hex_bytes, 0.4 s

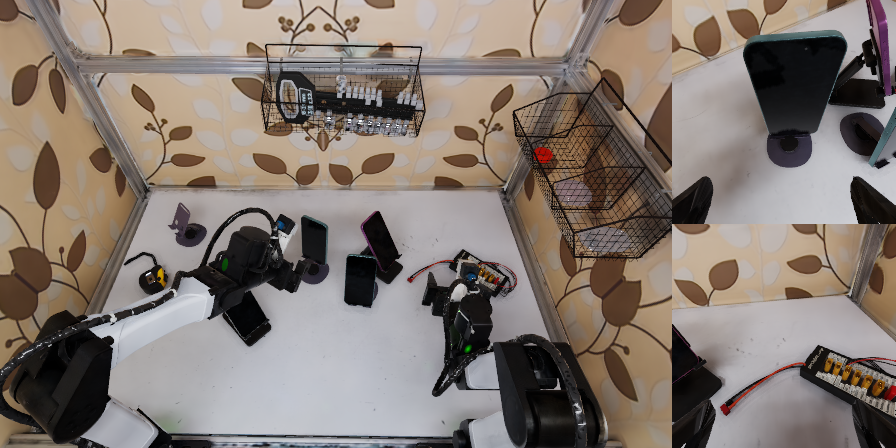R 268 782 474, 9 23 97, 99 5 -11, 93. L -110 731 503, 41 60 69, 84 4 -54, 92. Camera 883, 0 77 63, 100 0 0

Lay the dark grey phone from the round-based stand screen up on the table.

80080080080080080000077289D88984A9017AB000
